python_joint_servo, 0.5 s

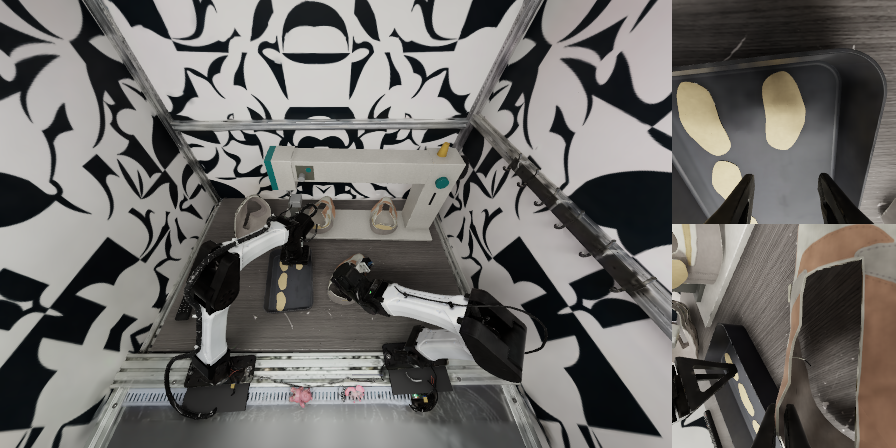R joints 51 75 34 -7 16 93, 248 -74 87, 62 33 -71, -50 -54 -68, 4. L joints -33 120 95 -62 -1 -30, 332 78 51, 0 0 -100, -7 -100 0, 45. Camera -71 -41 802, 62 -5 -78, -7 -100 1
right.servo_j([0.894, 1.303, 0.597, -0.129, 0.275, 1.625])
right.gripper.move(0.004)
left.servo_j([-0.569, 2.100, 1.652, -1.082, -0.012, -0.515])
left.gripper.move(0.045)

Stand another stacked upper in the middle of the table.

right.servo_j([0.891, 1.296, 0.584, -0.111, 0.309, 1.649])
right.gripper.move(0.000)
left.gripper.move(0.046)
